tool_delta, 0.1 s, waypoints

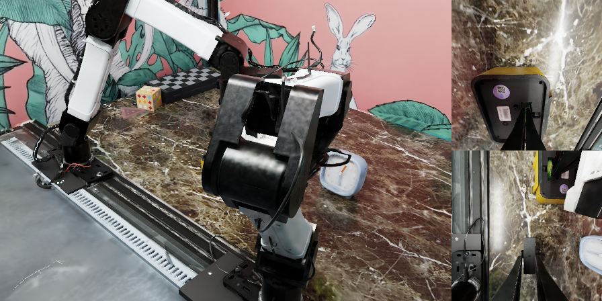R 106 472 660, -24 91 34, 67 -10 73, 19. L 24 521 826, 4 100 -4, -67 0 -74, 2. Camera 579, 0 51 86, 100 0 0

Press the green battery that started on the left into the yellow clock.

R500500500499500499498 L499499505500495500501
